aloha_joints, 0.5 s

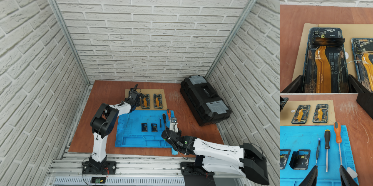R joints 62 64 29 -21 46 45, 224 -146 110, 82 0 -57, 1 -100 1, 40. L joints -28 117 73 -2 -23 -21, 487 120 66, 75 4 -66, 4 -100 -1, 77. Camera -123 71 894, 64 -1 -77, 1 -100 2
[-0.482, 2.039, 1.271, -0.027, -0.396, -0.358, 0.82, 1.088, 1.112, 0.504, -0.358, 0.806, 0.789, 0.42]

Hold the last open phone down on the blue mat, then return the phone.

[-0.481, 2.043, 1.264, -0.021, -0.403, -0.360, 0.39, 1.088, 1.112, 0.504, -0.358, 0.806, 0.789, 0.42]
